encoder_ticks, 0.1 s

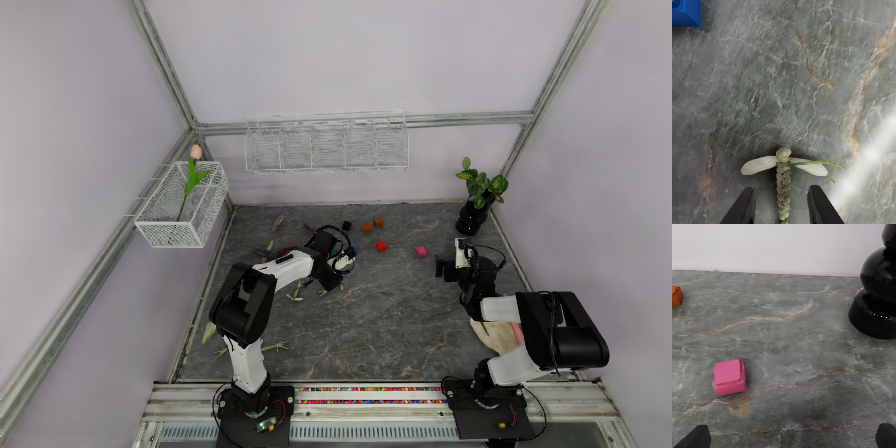R joints -2 87 21 44 -3 -1, 383 -311 92, 93 1 -38, 2 -100 1, 94. L joints -29 106 67 -30 8 26, 344 85 41, 22 -31 -92, -83 -56 -1, 32. Camera -131 63 880, 66 1 -75, -3 -100 -4
2024,3038,2284,2546,2011,2034,94,1715,3250,2807,1708,2142,2347,32

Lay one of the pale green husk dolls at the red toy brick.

2024,3038,2284,2546,2011,2034,94,1713,3281,2801,1720,2133,2349,32
